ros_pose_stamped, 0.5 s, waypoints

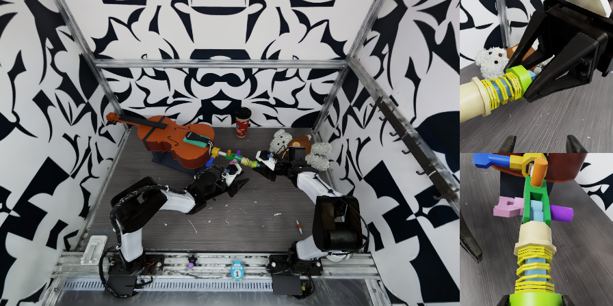R 361 -166 167, 43 81 -41, 90 -36 22, 33. L 310 -108 156, 50 -86 -12, -87 -50 -1, 35. Camera -137 -39 897, 61 -1 -79, 0 -100 1
right_pose: {position: {x: 0.3614, y: -0.1659, z: 0.1669}, orientation: {x: -0.660, y: -0.520, z: -0.495, w: 0.220}}
right_gripper: {position: 0.0331}
left_pose: {position: {x: 0.3100, y: -0.1085, z: 0.1555}, orientation: {x: 0.645, y: -0.378, z: 0.578, w: 0.328}}
left_gripper: {position: 0.0346}

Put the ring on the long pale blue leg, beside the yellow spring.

right_pose: {position: {x: 0.3624, y: -0.1659, z: 0.1687}, orientation: {x: -0.560, y: -0.584, z: -0.586, w: 0.042}}
right_gripper: {position: 0.0000}
left_pose: {position: {x: 0.3100, y: -0.1085, z: 0.1552}, orientation: {x: 0.645, y: -0.378, z: 0.577, w: 0.328}}
left_gripper: {position: 0.0351}
